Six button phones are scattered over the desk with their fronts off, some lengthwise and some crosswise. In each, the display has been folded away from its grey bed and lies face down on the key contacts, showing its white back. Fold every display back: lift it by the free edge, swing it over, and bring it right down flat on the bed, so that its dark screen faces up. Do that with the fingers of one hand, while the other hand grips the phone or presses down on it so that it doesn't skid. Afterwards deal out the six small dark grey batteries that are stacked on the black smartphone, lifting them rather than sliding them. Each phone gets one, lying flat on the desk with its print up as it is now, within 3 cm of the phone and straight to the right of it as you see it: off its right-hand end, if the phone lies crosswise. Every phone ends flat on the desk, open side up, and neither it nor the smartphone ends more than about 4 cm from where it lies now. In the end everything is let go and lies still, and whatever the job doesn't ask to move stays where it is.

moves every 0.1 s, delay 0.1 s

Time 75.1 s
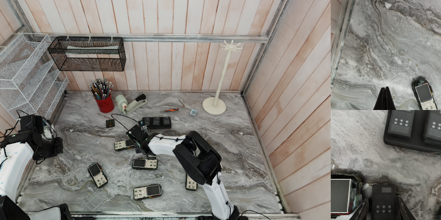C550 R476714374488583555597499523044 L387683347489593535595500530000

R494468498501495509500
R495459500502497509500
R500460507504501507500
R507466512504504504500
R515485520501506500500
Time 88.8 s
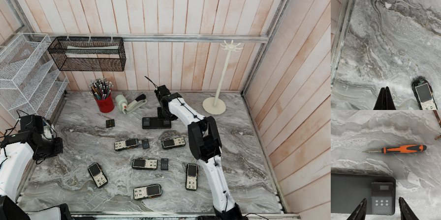C550 R505706408498593536600499508049 L387683347489593535595500530000

R498514498
R497514497497499500500
R498512498
R498508498
R497502499
R498499500
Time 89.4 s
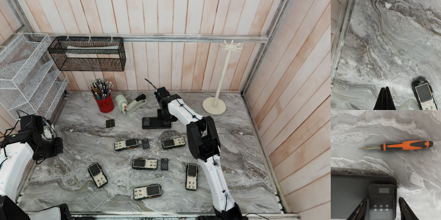C550 R505710408499594533600499508049 L387683347489593535595500530000

hold
hold
hold
hold
R499499501501500500481
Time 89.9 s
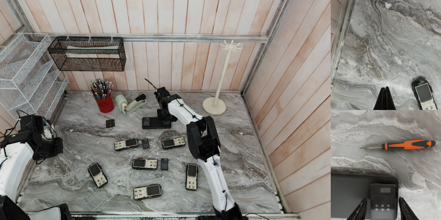C550 R504710407498594533600500509049 L387683347489593535595500530000

R500499501501500500481
R500499501501500500490
hold
hold
hold
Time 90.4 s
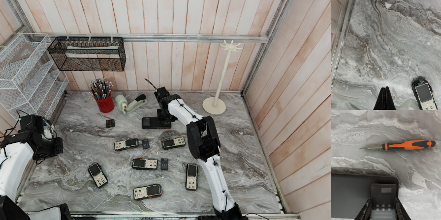C550 R504710408497594533600500509034 L387683347489593535595500530000

R500500500500500500506
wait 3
R500484500502500501500
R499468502505500502500
R496461499505499502500
R492455496505498502500
R493459489505498502500
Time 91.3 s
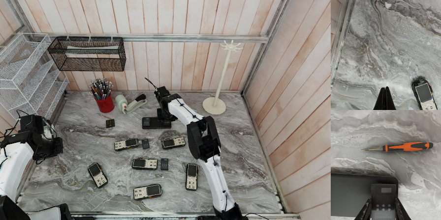C550 R504708408497594534600500509035 L387683347489593535595500530000

R494466482504498502500
R498478465503498502500
R501486454503499502500
R501489445504499502500
R498486445506499503500
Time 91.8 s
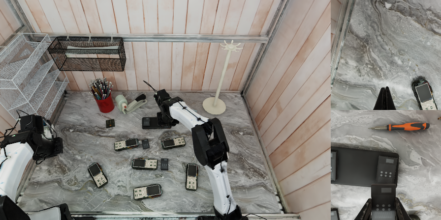C550 R505703394496594533599500512035 L387683347489593535595500530000

R497485446508500504500
R498486447508501505500
R500488447507501505500
R501490446506501505500
R501492445506501504500
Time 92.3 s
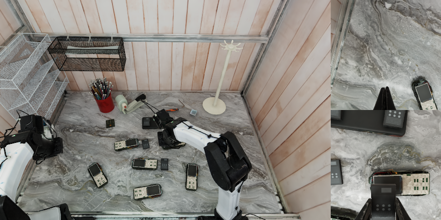C550 R505703367493594534599501516035 L387683347489593535595500530000

R501493443505502504500
R505496440503502502500
R509498437501503501500
R511499438501503501500
R512500438500503501500
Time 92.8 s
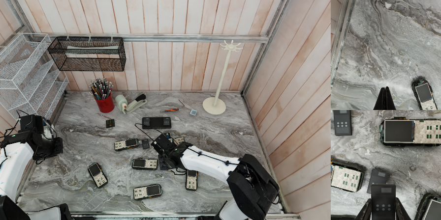C550 R506703340489593535598504520035 L387683347489593535595500530000

R512502442500504500500
R513504446500505500500
R509508460500505501500
R507510472501506502500
R507518486501506500500
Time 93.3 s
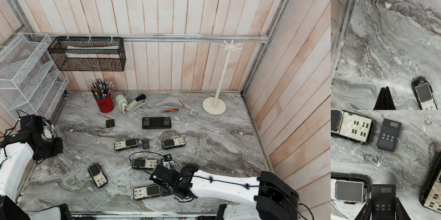C550 R507704317486593534597507523035 L387683347489593535595500530000

R507525493501505498500
R505524499501505497500
R501521501501503497500
R495510502501502497500
R492504502501501496500
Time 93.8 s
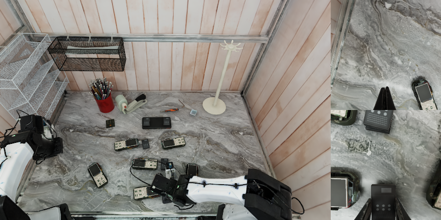C550 R508713314491594532598503519035 L387683347489593535595500530000

R495501504501502496500
R497498507502503497500
R502498505502503498500
R503498504502503498500
R503498503502502498500
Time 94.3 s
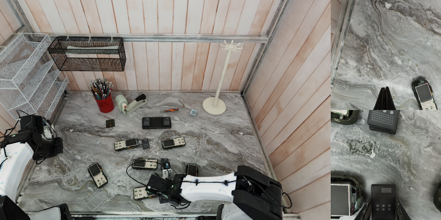C550 R506715314493595532598501518035 L387683347489593535595500530000

R503498503502502498500
R503498504501502498500
R503498504501502498500
R503498503
R502498502
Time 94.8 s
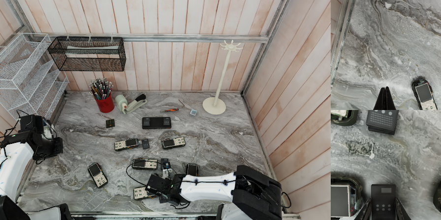C550 R507715314494594532598500517035 L387683347489593535595500530000

R502499501
hold
hold
hold
hold
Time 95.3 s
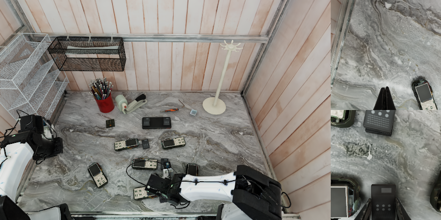C550 R507714315496594533599499517035 L387683347489593535595500530000

hold
R499500500500500500514
R499499500500500500509
hold
hold
hold
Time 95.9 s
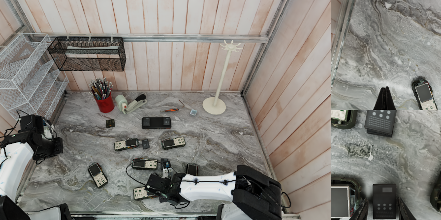C550 R507714315495594533599499516044 L387683347489593535595500530000

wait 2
R498492500501500503500
R496482501502500506500
R495476499501497506500
R494472497499495506500
R495475500499490503500
R497479503498485502500
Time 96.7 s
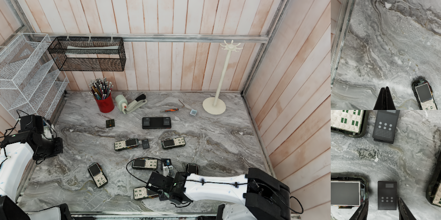C550 R505707316490593535598504517044 L387683347489593535595500530000

R494481513500474502500
R487482521503465505500
R484489526503455503514
R480496527503447502514
R478498529504442502518
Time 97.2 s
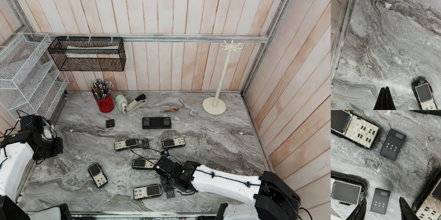C550 R507703324481593531590504543054 L387683347489593535595500530000

R476497529506440503511
R477496527506439504510
R478496525505438504505
R479499523505441504500
R480503520505445504500
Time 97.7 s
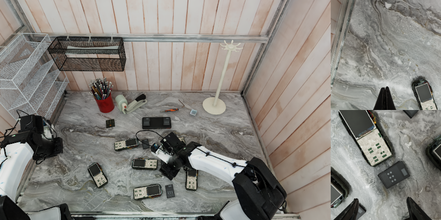C550 R504704339470594517550500587072 L387683347489593535595500530000

R482507514506454505500
R482509511506463506500
R484511505503474506500
R485511503501482506500
R491511500498491503500
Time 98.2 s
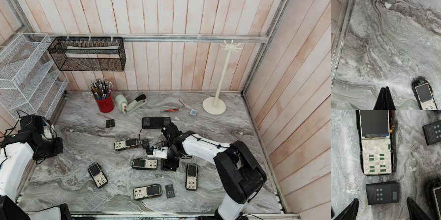C550 R502710345466594507509496600072 L387683347489593535595500530000

R497511498496496500500
R497507498496498500500
R497504498497498501500
R497501497498498502500
R497500497498498502500
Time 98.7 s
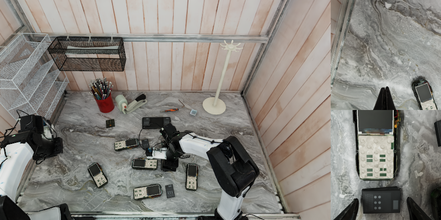C550 R501713346469595503506498600072 L387683347489593535595500530000

R497500497498498502500
R497500497498498502500
R497500497498498502500
R497500497498498502500
R496499497498498503500
R497499497499499502500
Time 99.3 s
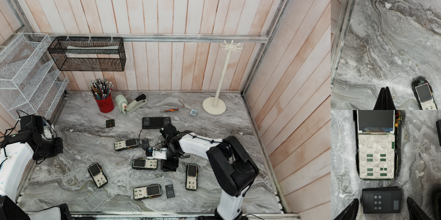C550 R501714346469595502505499600072 L387683347489593535595500530000

R497499498
R498499499
hold
hold
R500500500500500500477
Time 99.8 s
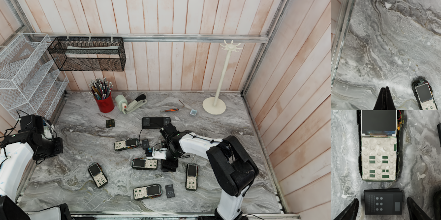C550 R501714345467594501504500600072 L387683347489593535595500530000

R500500500500500500477
R500500500500500500487
hold
hold
hold
R500500500500500500506
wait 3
R499488502503500502500
R498477503505500504500
R496470501506497504500
